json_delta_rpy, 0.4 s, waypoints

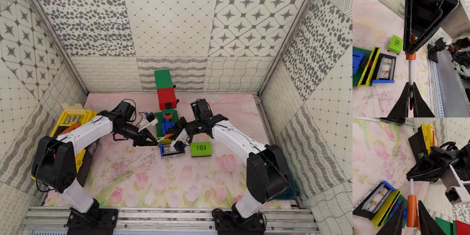R 300 -11 201, 3 85 -53, 38 48 79, 28. L 274 55 175, -16 -85 -51, -85 -15 51, 7. Camera -120 -50 883, 60 2 -80, 2 -100 0

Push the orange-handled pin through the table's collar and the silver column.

{"right": {"position": {"x": 1.8, "y": -0.8, "z": 0.1}, "rotation": {"roll": -0.5, "pitch": -0.1, "yaw": 0.0}, "grip": 0.00}, "left": {"position": {"x": 0.7, "y": 0.3, "z": -0.7}, "rotation": {"roll": 0.0, "pitch": -0.3, "yaw": -0.1}, "grip": 0.29}}
